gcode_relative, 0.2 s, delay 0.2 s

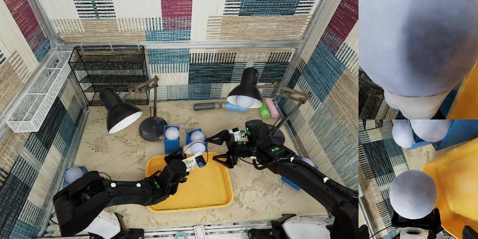R 268 -58 209, 28 85 -45, -32 -36 -87, 89. L 292 62 149, 93 -24 -27, -35 -42 -84, 24. Camera -163 71 886, 65 0 -76, 1 -100 0

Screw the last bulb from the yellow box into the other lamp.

T1 G91 G1 X-0.1 Y0.3 Z-0.7 A0.0 B0.2 C0.1 S89.8
T2 G91 G1 X-0.2 Y-0.7 Z-0.5 A0.0 B0.0 C0.0 S13.0
